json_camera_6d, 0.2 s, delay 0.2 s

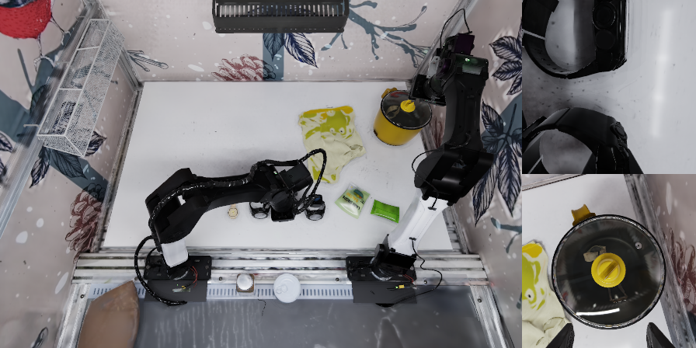R 488 -236 899, 14 -1 99, 96 24 -14, 55. L 81 122 927, 24 44 87, 2 89 -46, 18. Camera 931, -1 -46 -89
{"right": {"position": [0.488, -0.236, 0.899], "rotation": [0.232, -0.972, -0.044, 0.962, 0.236, -0.136], "gripper": 0.055}, "left": {"position": [0.081, 0.122, 0.927], "rotation": [0.970, -0.125, -0.209, 0.017, 0.890, -0.455], "gripper": 0.018}}

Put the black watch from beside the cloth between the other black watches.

{"right": {"position": [0.488, -0.236, 0.899], "rotation": [0.232, -0.972, -0.045, 0.962, 0.236, -0.136], "gripper": 0.055}, "left": {"position": [0.082, 0.130, 0.944], "rotation": [0.971, -0.107, -0.214, -0.004, 0.887, -0.462], "gripper": 0.011}}
